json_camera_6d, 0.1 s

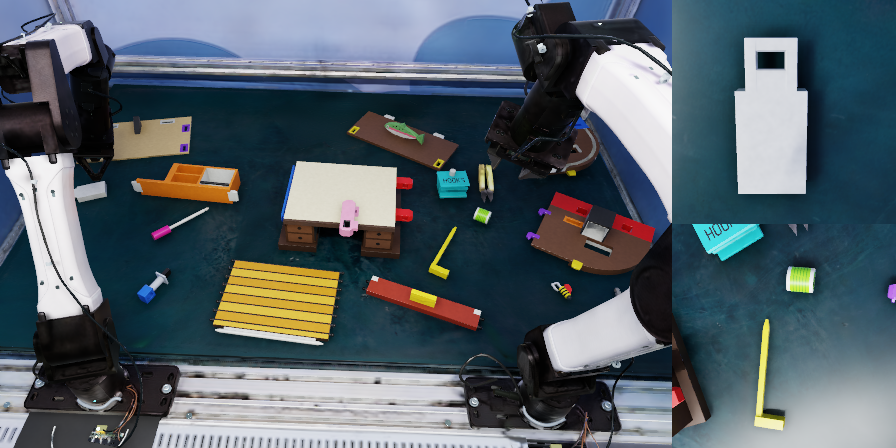R 251 -83 721, -1 37 93, 89 42 -16, 34. L -451 -111 940, -25 72 65, -32 -70 64, 55. Camera 686, 0 -68 -74
{"right": {"position": [0.251, -0.083, 0.721], "rotation": [0.454, -0.827, 0.332, 0.891, 0.424, -0.162], "gripper": 0.034}, "left": {"position": [-0.451, -0.111, 0.940], "rotation": [-0.915, 0.050, -0.400, -0.319, -0.697, 0.643], "gripper": 0.055}}

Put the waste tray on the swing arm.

{"right": {"position": [0.251, -0.083, 0.721], "rotation": [0.454, -0.827, 0.332, 0.891, 0.424, -0.161], "gripper": 0.035}, "left": {"position": [-0.466, -0.100, 0.946], "rotation": [-0.913, 0.054, -0.404, -0.325, -0.695, 0.641], "gripper": 0.054}}
